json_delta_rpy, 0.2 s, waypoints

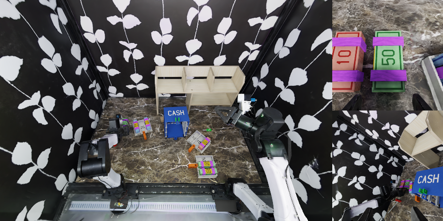R 255 -177 422, 64 77 -6, 40 -40 -83, 49. L 383 367 48, 69 10 -72, 12 -99 -2, 63. Camera -134 55 883, 64 0 -77, 1 -100 1

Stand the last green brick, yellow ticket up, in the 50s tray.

{"right": {"position": {"x": -2.4, "y": -0.1, "z": 1.4}, "rotation": {"roll": 0.0, "pitch": -0.7, "yaw": -0.2}, "grip": 0.53}, "left": {"position": {"x": 0.6, "y": 2.2, "z": 1.9}, "rotation": {"roll": 0.3, "pitch": -0.7, "yaw": 0.0}, "grip": 0.67}}
